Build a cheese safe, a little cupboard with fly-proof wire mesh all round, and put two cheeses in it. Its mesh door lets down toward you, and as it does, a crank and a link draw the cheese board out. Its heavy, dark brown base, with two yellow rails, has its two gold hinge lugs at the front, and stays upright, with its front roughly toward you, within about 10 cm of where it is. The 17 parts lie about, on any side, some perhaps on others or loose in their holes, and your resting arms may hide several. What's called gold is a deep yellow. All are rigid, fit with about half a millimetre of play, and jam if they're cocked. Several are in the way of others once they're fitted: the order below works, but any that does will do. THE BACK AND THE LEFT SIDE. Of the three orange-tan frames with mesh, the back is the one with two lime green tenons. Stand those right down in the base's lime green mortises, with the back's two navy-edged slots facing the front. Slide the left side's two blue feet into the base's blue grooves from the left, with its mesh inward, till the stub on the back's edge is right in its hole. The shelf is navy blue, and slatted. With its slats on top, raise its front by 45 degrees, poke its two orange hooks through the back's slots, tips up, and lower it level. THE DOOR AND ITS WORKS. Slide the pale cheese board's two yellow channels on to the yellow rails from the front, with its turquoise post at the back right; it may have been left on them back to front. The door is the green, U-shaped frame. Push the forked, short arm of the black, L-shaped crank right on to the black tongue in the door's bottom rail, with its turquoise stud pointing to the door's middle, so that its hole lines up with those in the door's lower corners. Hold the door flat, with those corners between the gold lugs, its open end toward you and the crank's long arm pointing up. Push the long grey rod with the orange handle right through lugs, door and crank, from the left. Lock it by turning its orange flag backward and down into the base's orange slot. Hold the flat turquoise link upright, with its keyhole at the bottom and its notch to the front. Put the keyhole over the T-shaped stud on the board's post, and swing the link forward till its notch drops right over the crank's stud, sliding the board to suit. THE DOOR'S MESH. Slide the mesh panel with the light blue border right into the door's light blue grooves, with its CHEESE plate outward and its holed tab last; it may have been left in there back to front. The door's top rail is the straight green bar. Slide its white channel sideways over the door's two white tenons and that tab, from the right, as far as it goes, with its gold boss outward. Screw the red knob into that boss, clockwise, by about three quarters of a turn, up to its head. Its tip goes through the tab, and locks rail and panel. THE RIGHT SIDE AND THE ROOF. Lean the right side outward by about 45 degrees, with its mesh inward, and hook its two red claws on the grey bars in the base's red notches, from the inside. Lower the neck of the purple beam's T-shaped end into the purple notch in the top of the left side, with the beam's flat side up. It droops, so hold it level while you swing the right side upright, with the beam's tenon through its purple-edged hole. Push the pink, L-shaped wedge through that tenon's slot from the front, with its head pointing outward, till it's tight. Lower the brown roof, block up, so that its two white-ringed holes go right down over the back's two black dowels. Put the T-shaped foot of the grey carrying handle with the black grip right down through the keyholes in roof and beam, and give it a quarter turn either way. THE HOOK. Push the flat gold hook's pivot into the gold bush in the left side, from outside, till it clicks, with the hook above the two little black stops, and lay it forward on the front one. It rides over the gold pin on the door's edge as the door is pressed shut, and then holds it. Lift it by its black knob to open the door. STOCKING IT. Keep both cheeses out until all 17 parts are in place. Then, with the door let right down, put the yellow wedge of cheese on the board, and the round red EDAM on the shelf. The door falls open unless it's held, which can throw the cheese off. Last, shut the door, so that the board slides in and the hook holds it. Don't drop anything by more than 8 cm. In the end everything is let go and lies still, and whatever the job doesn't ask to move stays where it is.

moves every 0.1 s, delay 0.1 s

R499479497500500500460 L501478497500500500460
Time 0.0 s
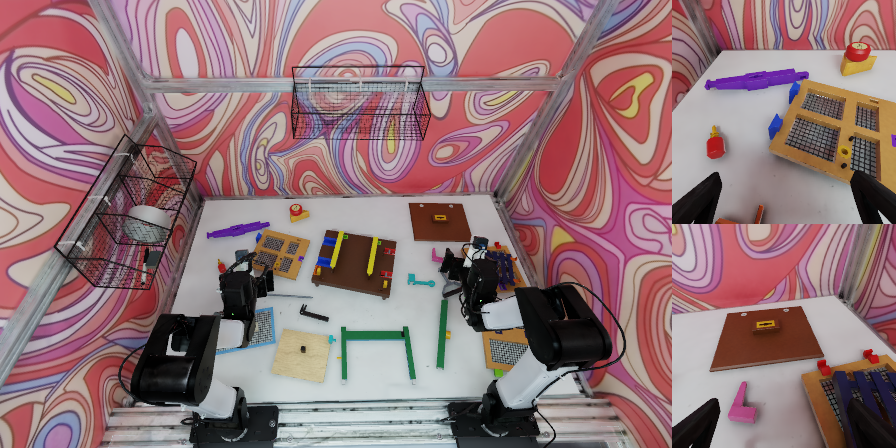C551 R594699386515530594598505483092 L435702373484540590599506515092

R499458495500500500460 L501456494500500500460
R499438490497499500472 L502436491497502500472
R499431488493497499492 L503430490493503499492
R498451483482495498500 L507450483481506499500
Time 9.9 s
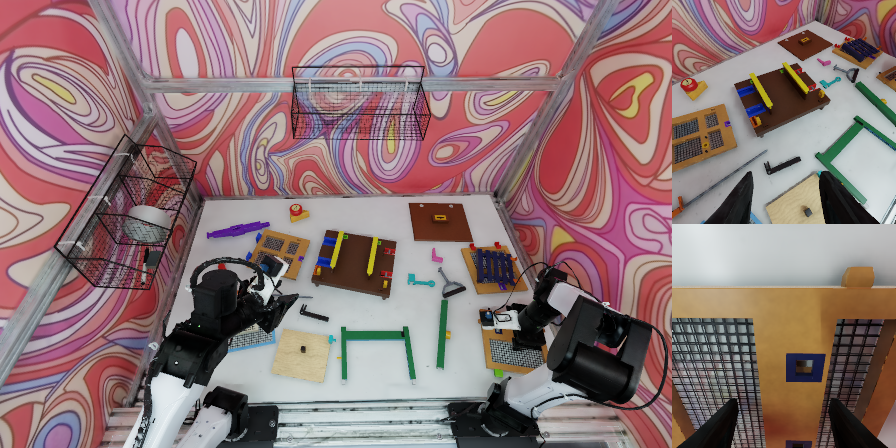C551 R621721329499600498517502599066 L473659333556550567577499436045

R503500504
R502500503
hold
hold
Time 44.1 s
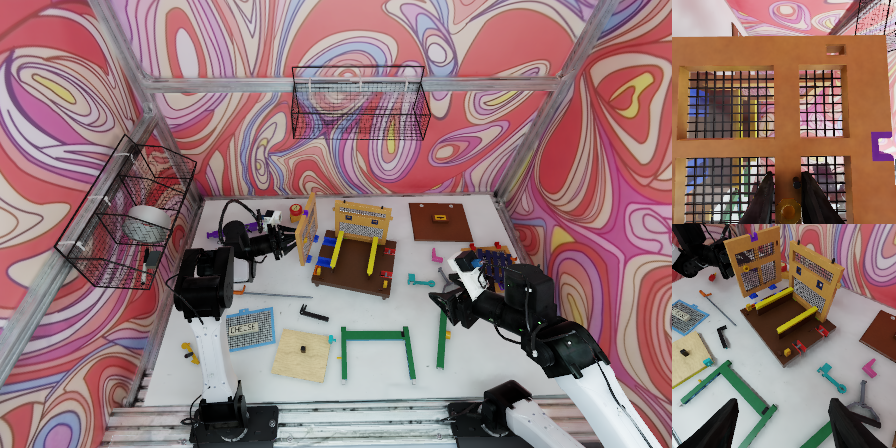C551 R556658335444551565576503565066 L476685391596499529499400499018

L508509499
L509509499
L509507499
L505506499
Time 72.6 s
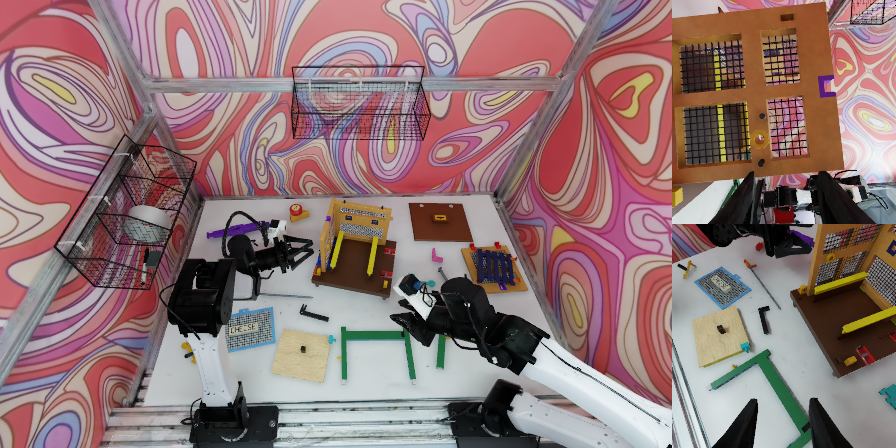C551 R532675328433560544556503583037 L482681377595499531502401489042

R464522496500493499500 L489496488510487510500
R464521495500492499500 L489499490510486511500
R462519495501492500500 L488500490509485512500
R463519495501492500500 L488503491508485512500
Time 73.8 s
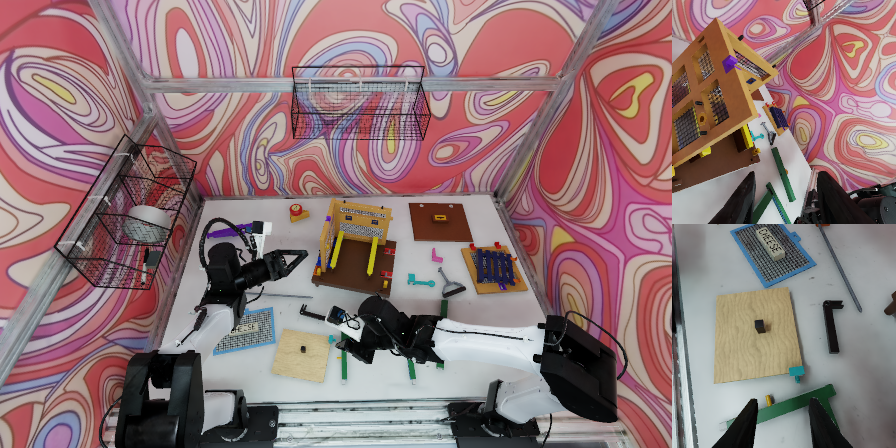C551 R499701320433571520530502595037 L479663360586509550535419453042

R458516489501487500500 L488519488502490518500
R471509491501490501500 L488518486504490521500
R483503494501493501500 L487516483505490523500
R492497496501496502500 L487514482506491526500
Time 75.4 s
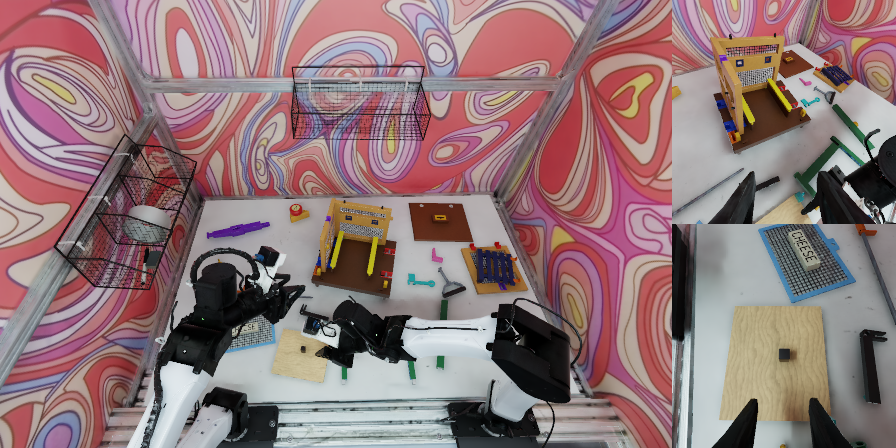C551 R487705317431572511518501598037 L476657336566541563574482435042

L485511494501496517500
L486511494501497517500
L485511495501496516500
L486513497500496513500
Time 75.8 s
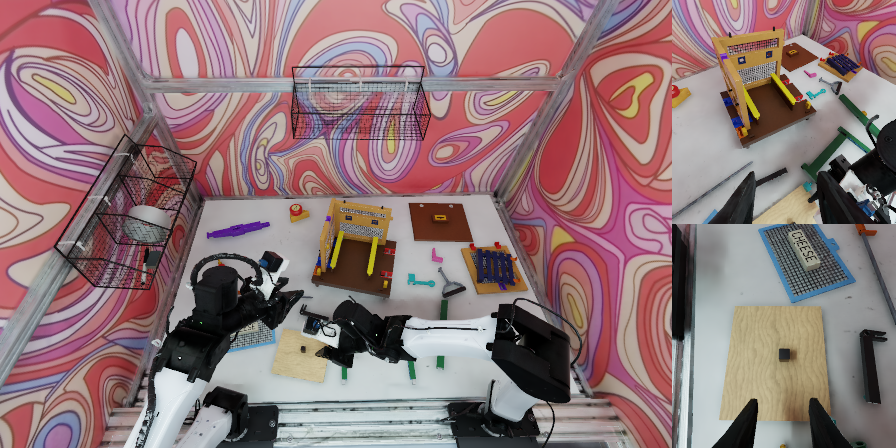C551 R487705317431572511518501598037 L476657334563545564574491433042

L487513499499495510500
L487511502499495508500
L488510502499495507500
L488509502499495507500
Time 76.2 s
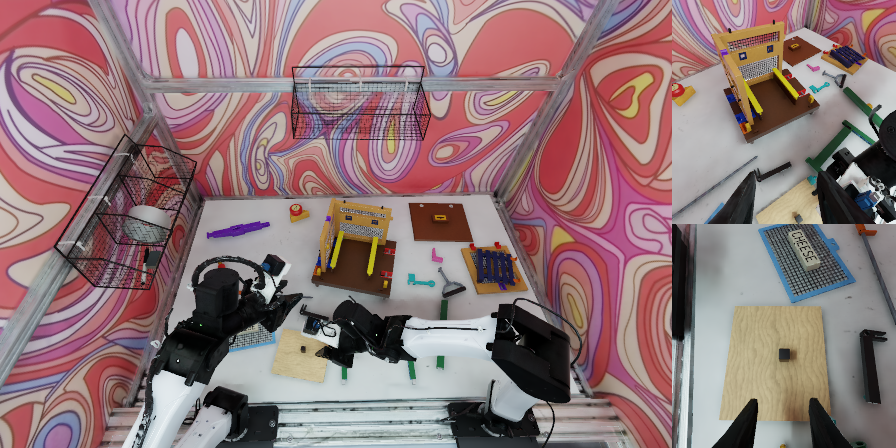C551 R487705317431572511518501598037 L475658333561547564574495433042

L488509502499495506500
L490507502499496505500
L494505501500498503500
L496503501
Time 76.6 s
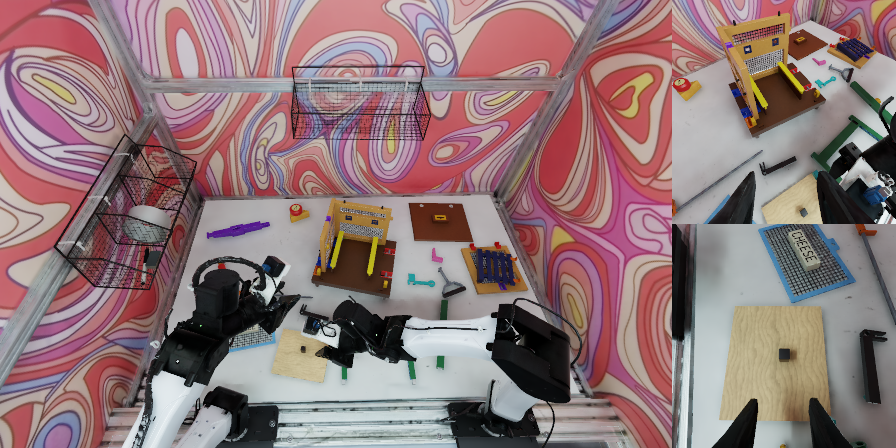C551 R487705317431572511518501598037 L474659333557550565576497435042

L498501501
hold
hold
hold
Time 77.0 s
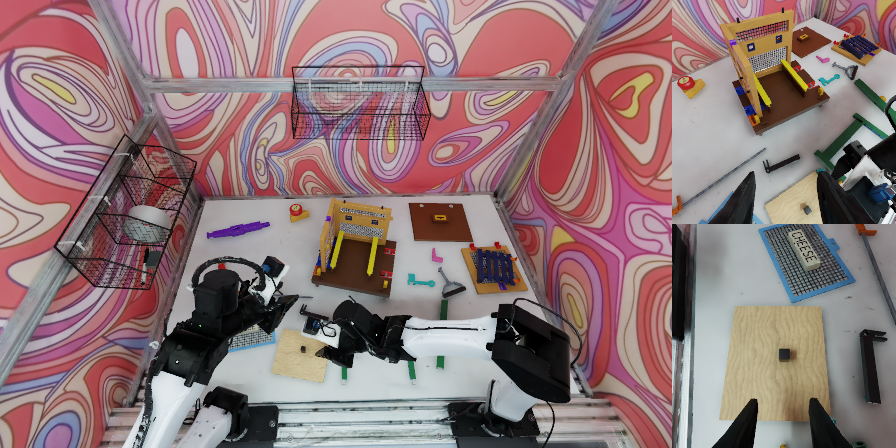C551 R487705317431572511518501598037 L473660333556551565577499436042

R491509502
R484516503
R479521503501500501500
R485514501
R486508502
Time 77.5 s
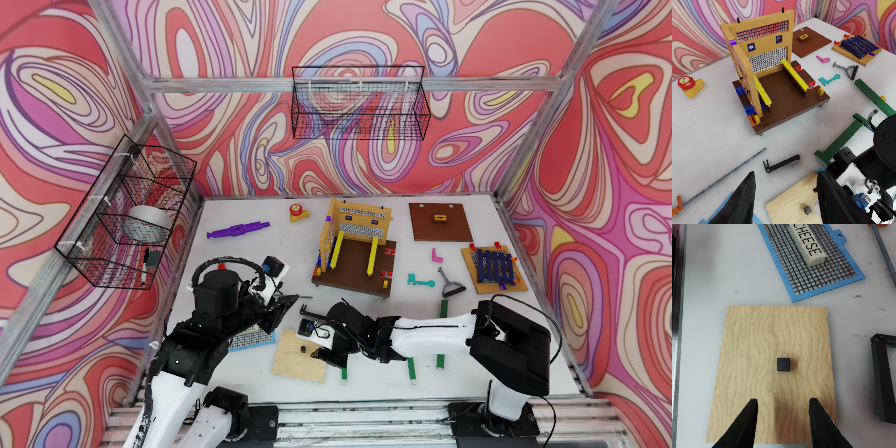C551 R484711318432573510517502599037 L473660333556551566577499436042

R486503504502502503500
R485505505501502502500
R489507503
R491507503
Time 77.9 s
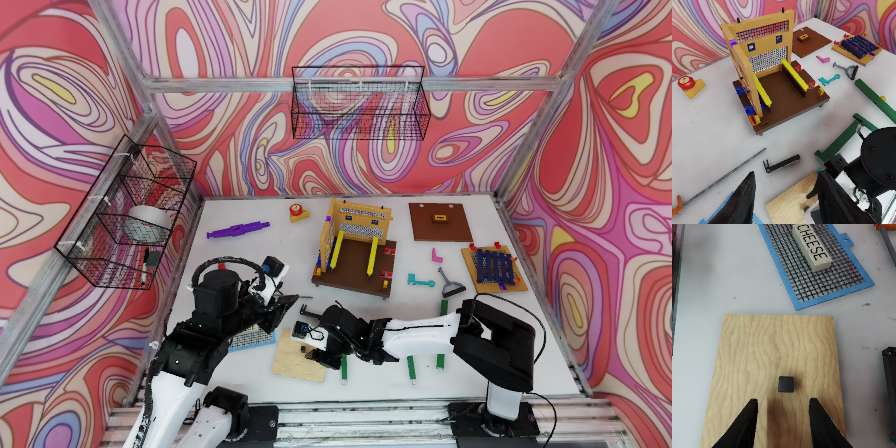C551 R479714318431571510516501599037 L473660333556551566577499436042

R495504502
R495504501
R494505501
R493506502
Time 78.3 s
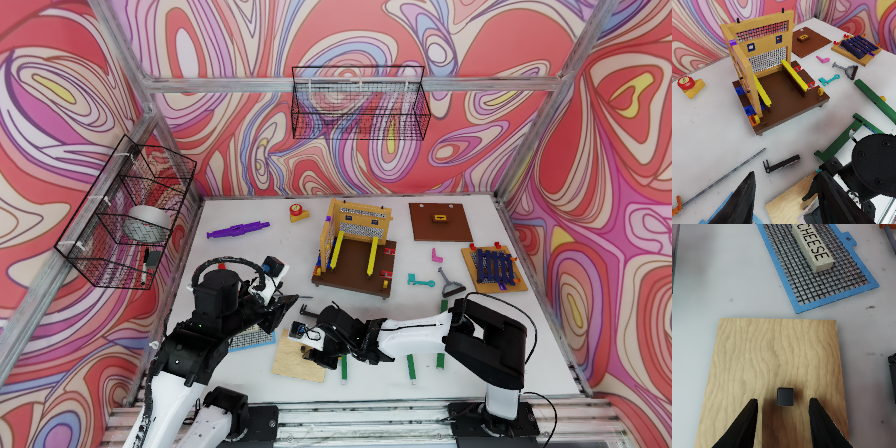C551 R478715319430571510516502599037 L473660333556551565576499436042

R494506502
R497504502
R499502501
hold
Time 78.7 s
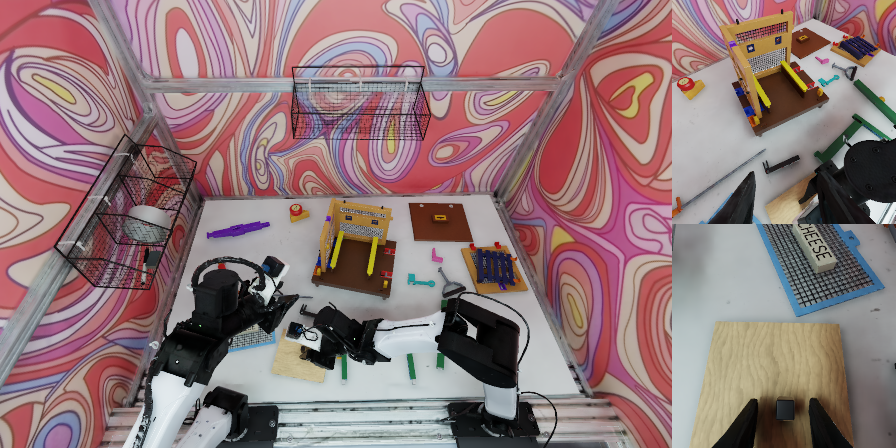C551 R476717319430571510516502599037 L473660333556550565576499435042

hold
hold
hold
hold
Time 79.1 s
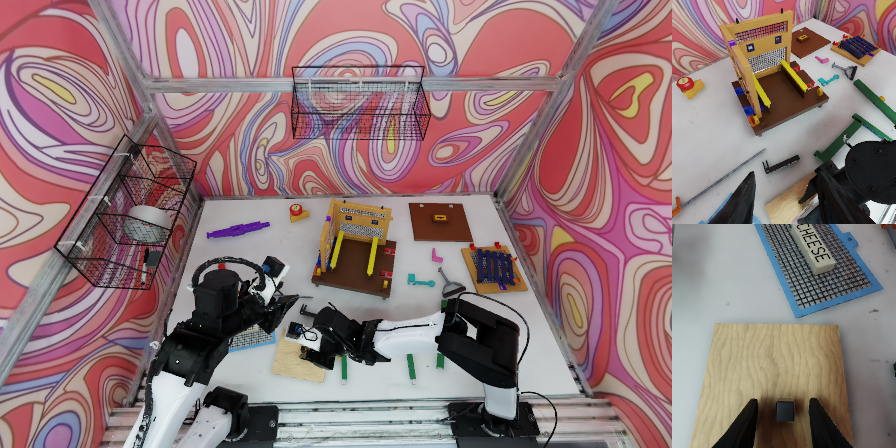C551 R476716319430571511517501599037 L473660333556551565576499435042

hold
hold
hold
hold
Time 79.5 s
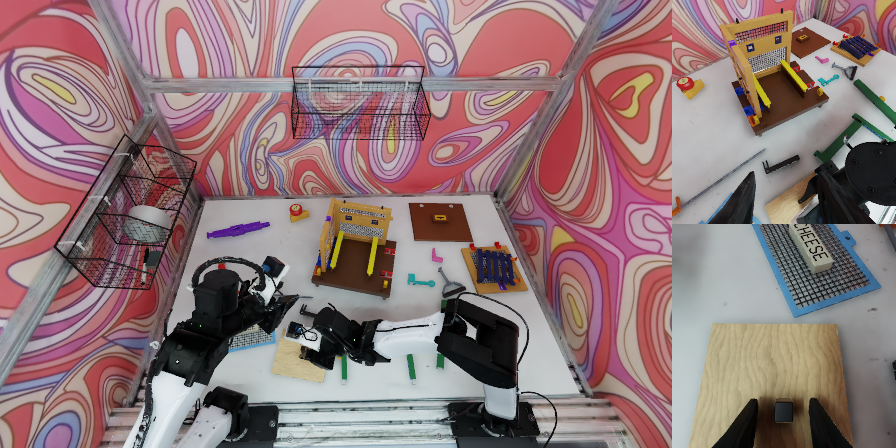C551 R476717319431571512518501598037 L473660333556551565576499435042

hold
R500500499500500500464
R500500499500500500464
R500496500500500500485
R500492500500500500490
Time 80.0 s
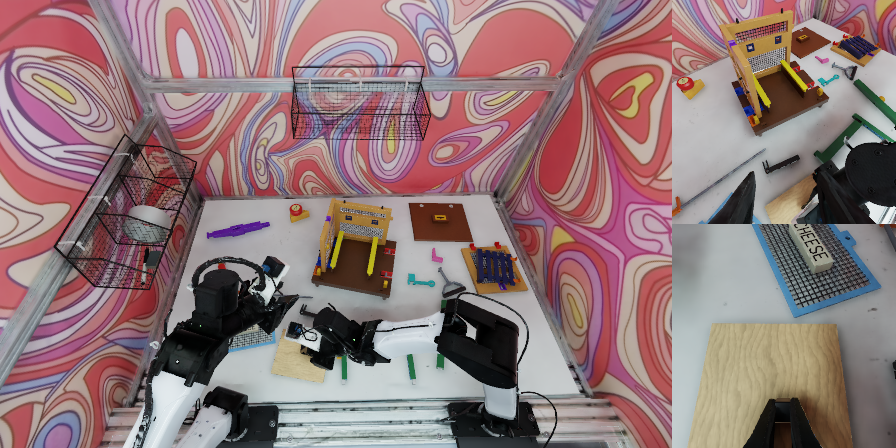C551 R476717319431571512518501598012 L473660333556551565576499435042

R500483500500500500490
R501475500500500500490
R501463499
R501452499
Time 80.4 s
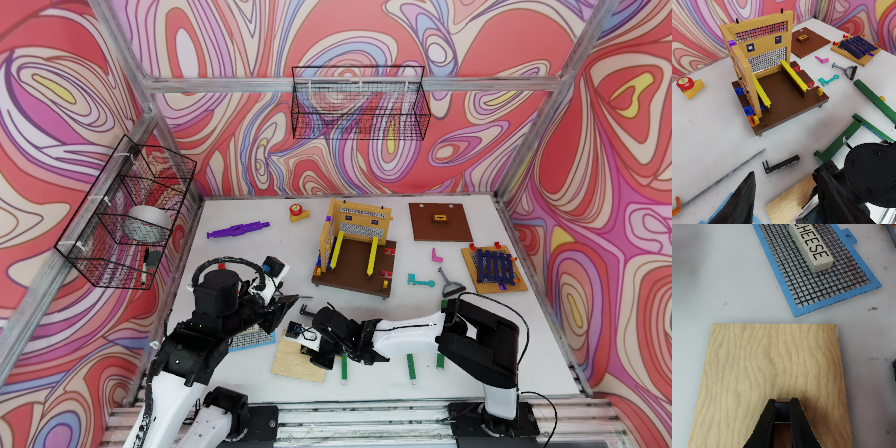C551 R477716319433573511518502598012 L473660333556551565576499435042

R498456500
R498466501501500503490
R501481500
R503488499
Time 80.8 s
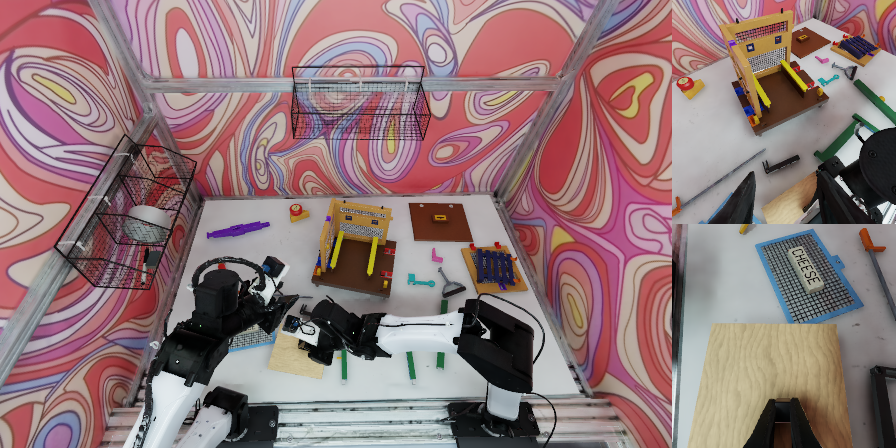C551 R476708319432572512518501598012 L473660333556551565576499435042

R501486500
R500485500
R499485501501500503490
R498486501502500503490
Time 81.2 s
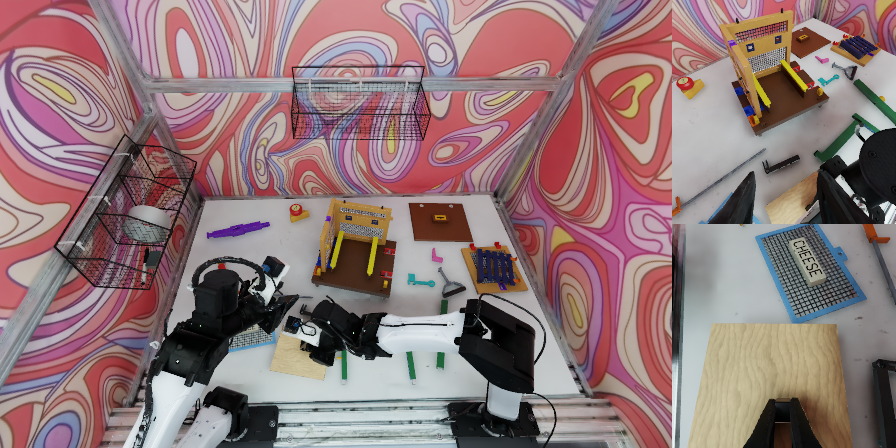C551 R477707319432573511518502598012 L473660333556551565576499435042

R498491501
R498497501
hold
hold
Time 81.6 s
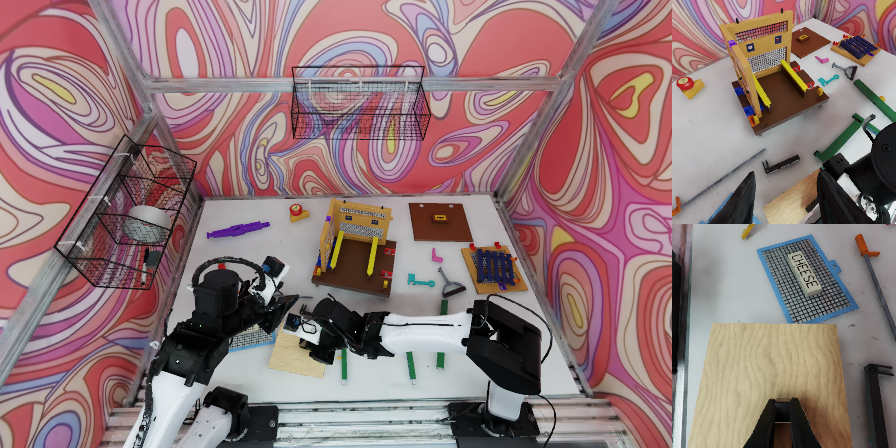C551 R476704319431571512518501598012 L473660333556551565576499435042

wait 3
R509498511
R519495522500500499490
R528492531
R525492526500500499490
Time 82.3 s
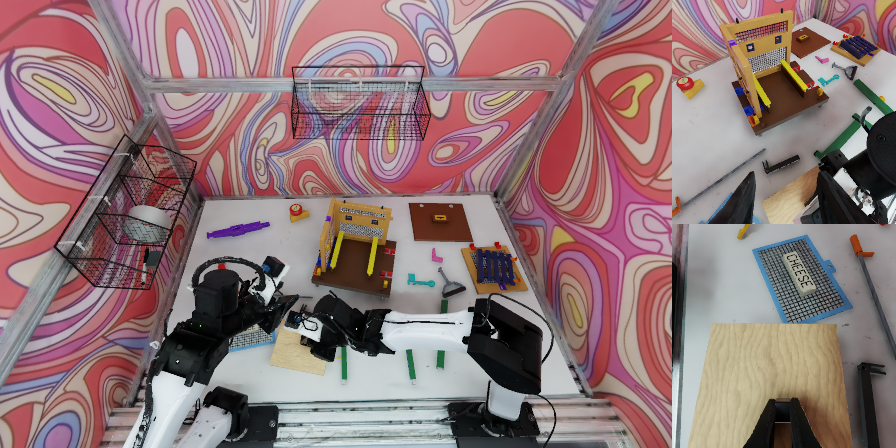C551 R478704323431571513519500598012 L473660333556551565576499435042

R526492522
R527496519498497498490
R532496521498497498490
R535494527
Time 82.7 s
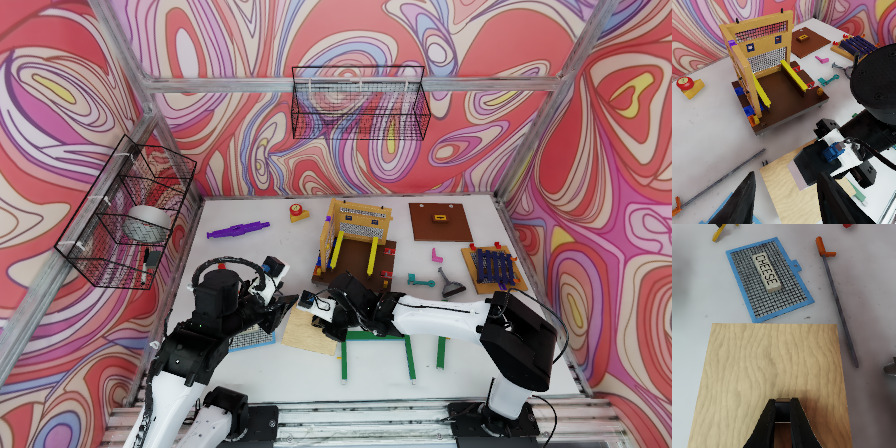C551 R485700333431571516522499598012 L473660333556551565576499435042

R535492527
R531492522498496500490
R521494512498496500490
R516493508498495501490
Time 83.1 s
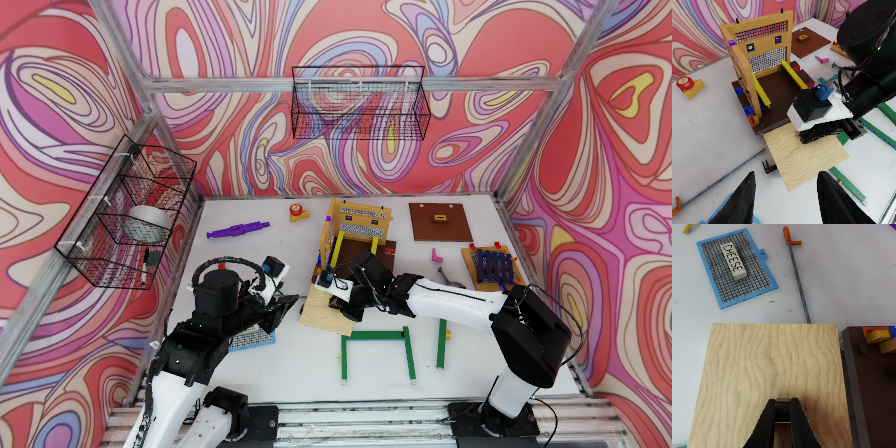C551 R496698344433572518525499597012 L473660333556551565576499435042

R514493507499495502490
R513492507499496502490
R513492509499497502490
R510492506499497502490
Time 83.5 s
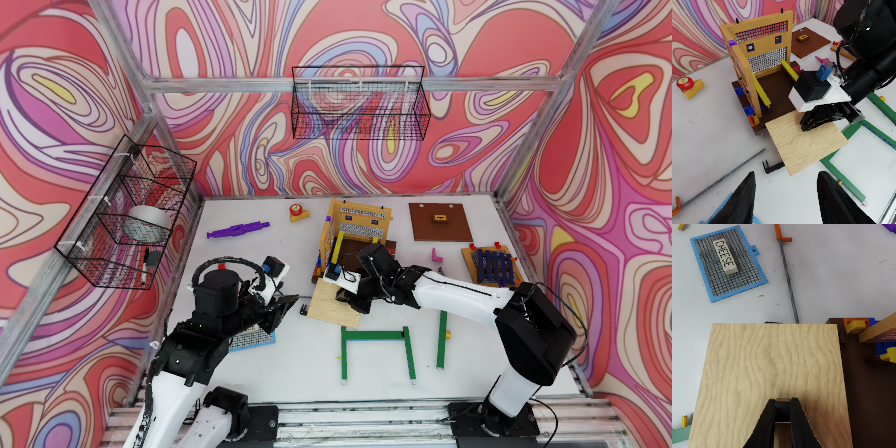C551 R500697348433572518524499597012 L473660333556551565576499435042

R508493503499497502490
R508495502498497502490
R508495502498497502490
R507494503499497502490
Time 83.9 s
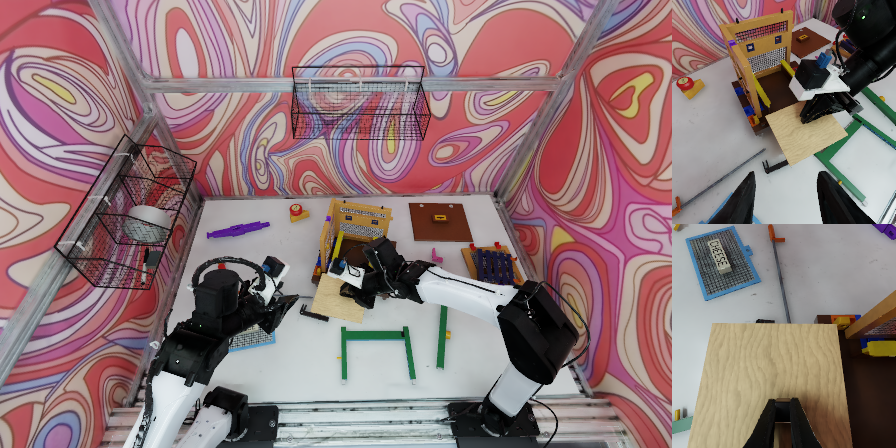C551 R502696351432572518524499597012 L473660333556551565576499435042

R507494502499497502490
R505495500499497502490
R503496498498497502490
R502496497498497502490
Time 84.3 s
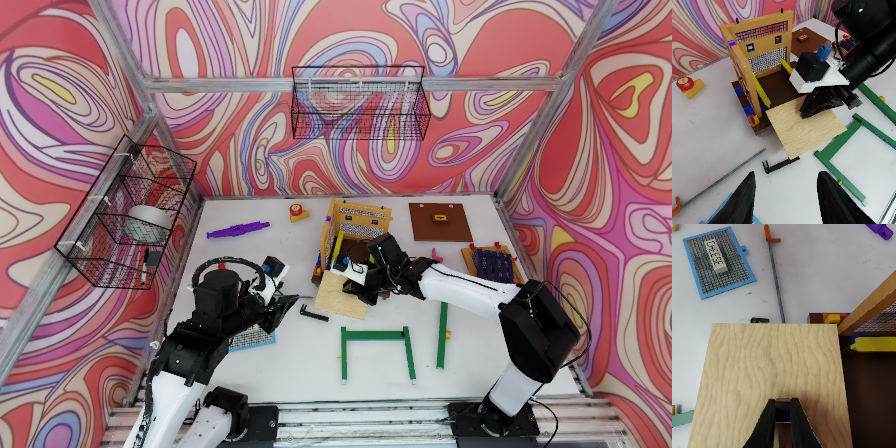C551 R504695353432571518524499597012 L473660333556551565576499435042

R501496496498497502490
R501497497498498502490
R502497497498498502490
R502498497
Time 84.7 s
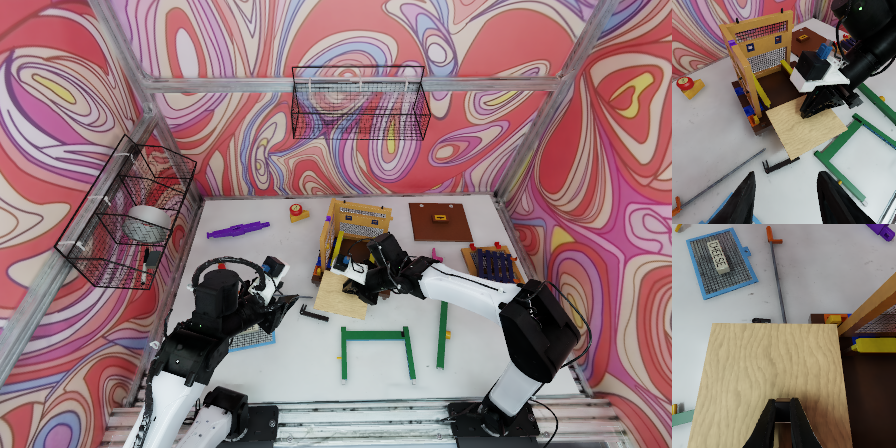C551 R504695353432571517523500597012 L473660333556551565576499435042

R501498498
R500499498
R500501498
hold
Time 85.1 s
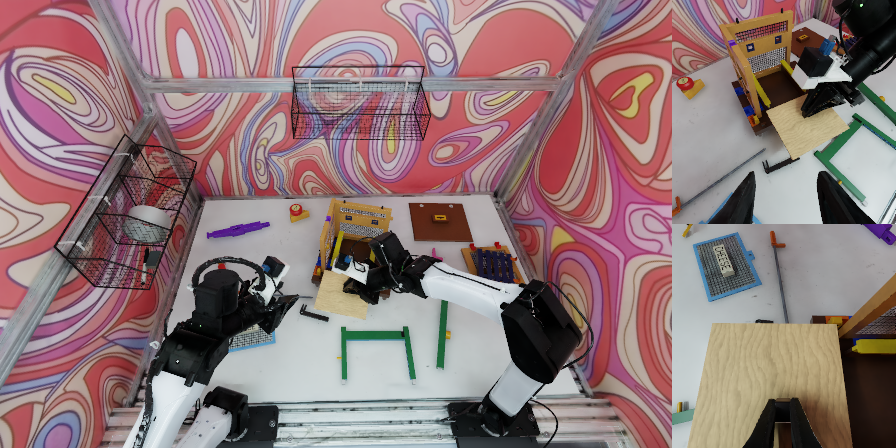C551 R504694352430570515522501598012 L473660333556551565576499435042

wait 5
R502503504
R503505508
R503506510
R501506508
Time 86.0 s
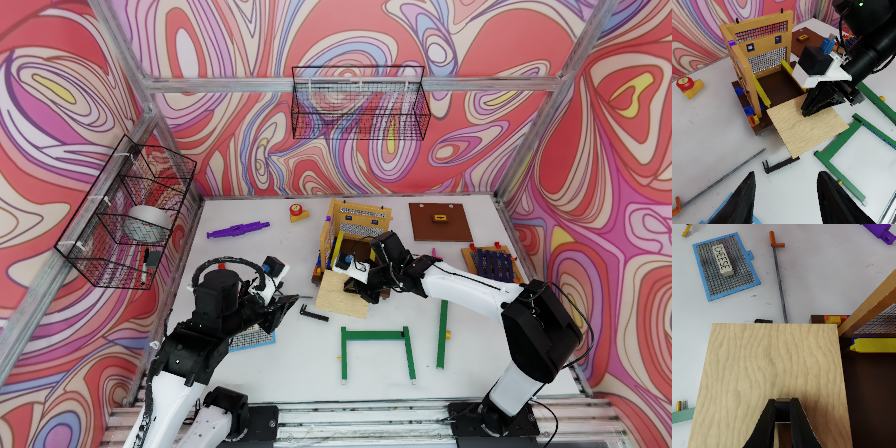C551 R505694353430570516522501597012 L473660333556551565576499435042

R499508508499499499490
R498509509
R499511511
R501513511498499498490
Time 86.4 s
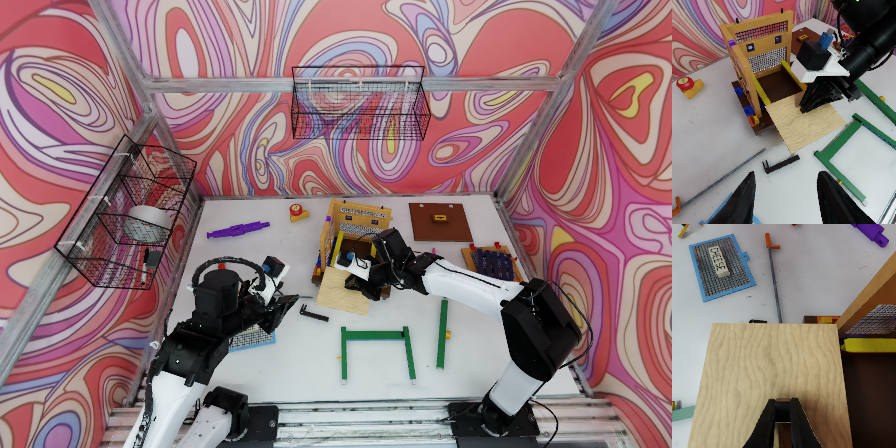C551 R505693355430569516522500597012 L473660333556551565576499435042

R500513507498499498490
R499511505
R498510502
R498510502
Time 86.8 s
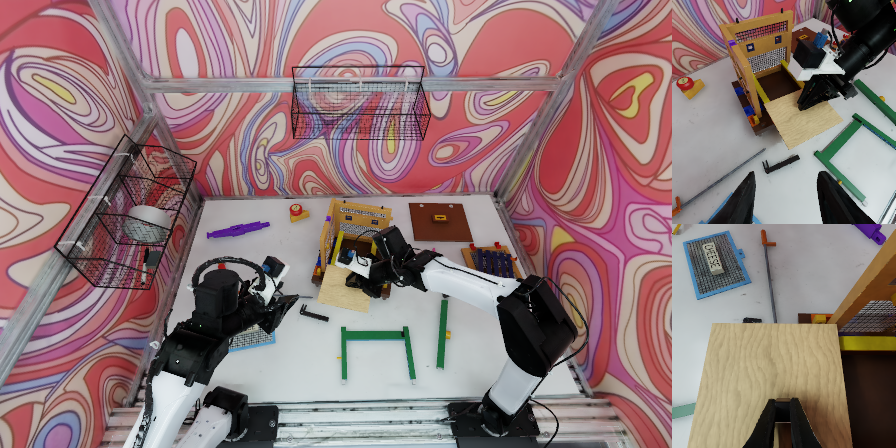C551 R506694357430570516522499598012 L473660333556551565576499435042

R498510502
R498510502
R499508502
R499505501
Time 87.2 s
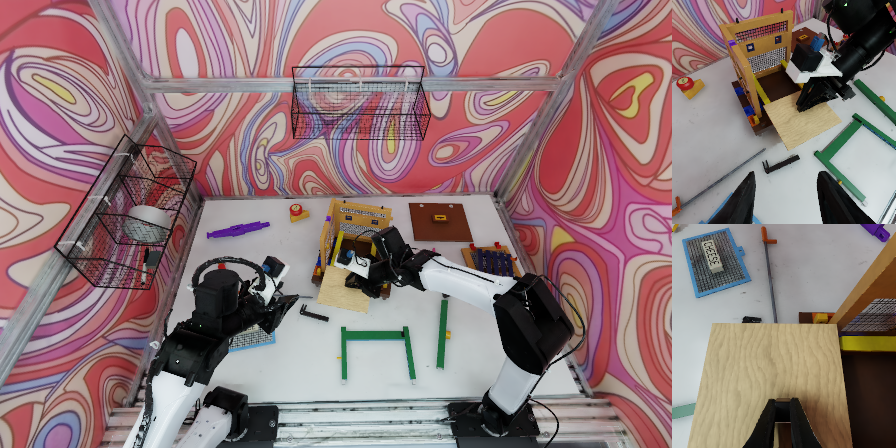C551 R506696357431570515522500598012 L473660333556551565576499435042

hold
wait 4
R500500501
R501500502
R501500503
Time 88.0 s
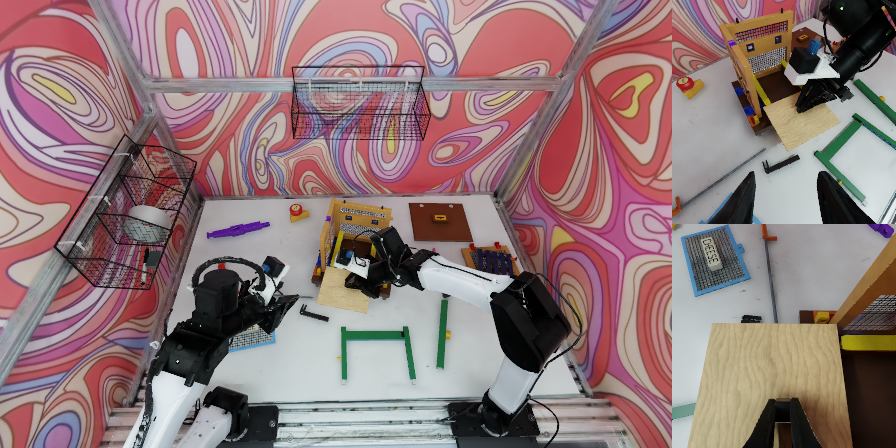C551 R505696358431571514521501598012 L473660333556551565576499435042

R501500503
R501500503
R501500503
R501500502
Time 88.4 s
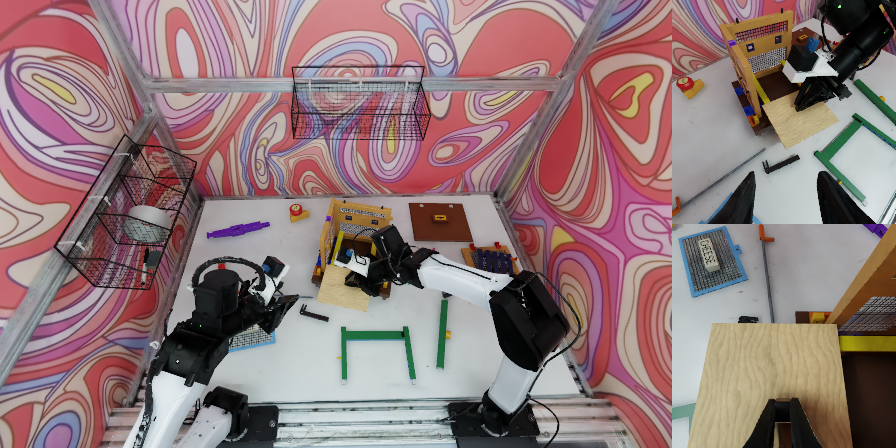C551 R506696359431570515522501598012 L473660333556551565576499435042

R501501502
R501501502
R501501502
R501500502
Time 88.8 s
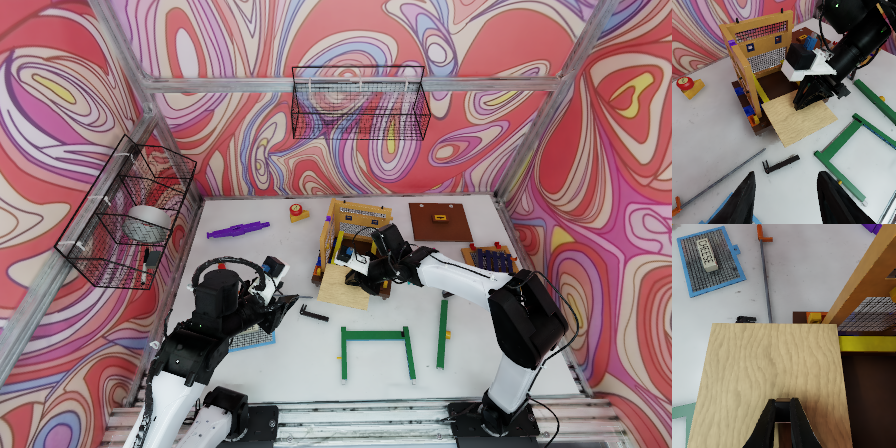C551 R506696360431571515522501598012 L473660333556551565576499435042

hold
hold
hold
hold
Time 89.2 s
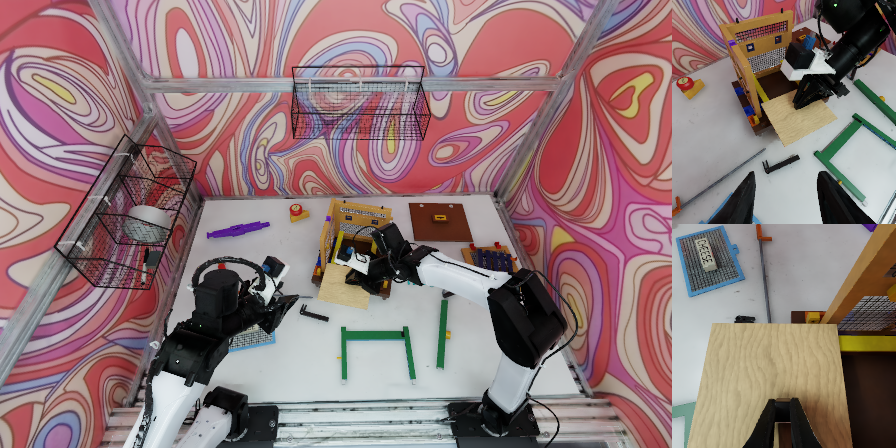C551 R506696360431571515522501598012 L473660333556551565576499435042

R502499504500501500490
R502499507501501500490
R503498510502502500490
R503498512503502500490
R503497513504502499490
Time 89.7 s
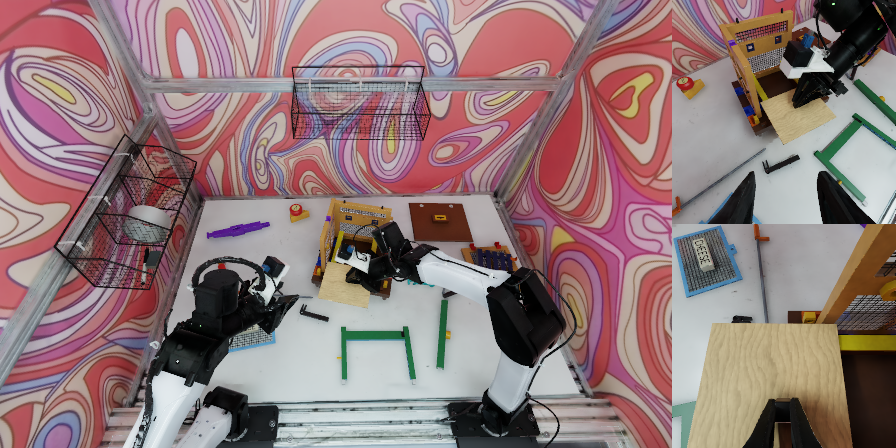C551 R506696361431571515522501598012 L473660333556551565576499435042

R504496515505503499490
R504496517504503500490
R505496518504502500490
R505496520504502500490
